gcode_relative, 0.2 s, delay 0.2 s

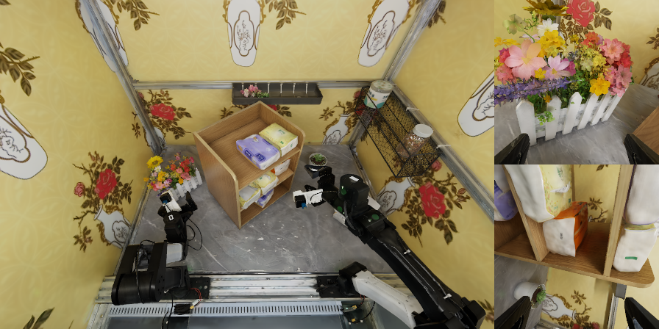R 300 -161 297, 84 45 -31, 28 14 95, 88. L 323 359 125, 95 26 -15, 29 -94 20, 89. Camera -128 58 902, 63 0 -77, -1 -100 -1

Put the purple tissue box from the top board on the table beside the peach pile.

T1 G91 G1 X-9.8 Y24.0 Z11.7 A0.7 B-1.2 C5.1 S88.4
